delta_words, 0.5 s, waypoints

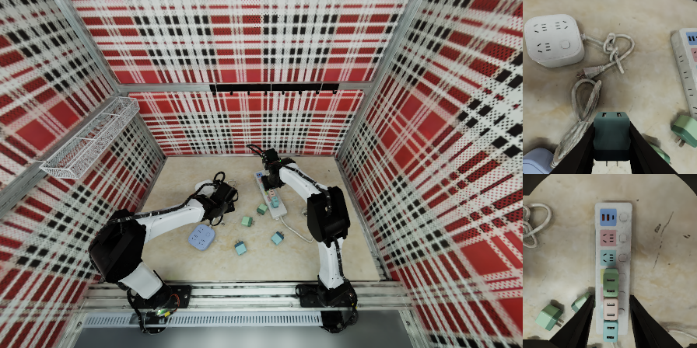R 41 689 497, -12 93 34, 94 0 34, 50. L -176 719 405, -3 83 56, 97 -11 21, 39. Camera 796, 0 77 64, 100 1 0

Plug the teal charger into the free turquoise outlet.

R left 46 up 46 near 59 tipnear 9 ccw 11 tipleft 9 open 1 L right 11 up 36 near 23 tipaway 22 cw 17 tipright 8 close 39
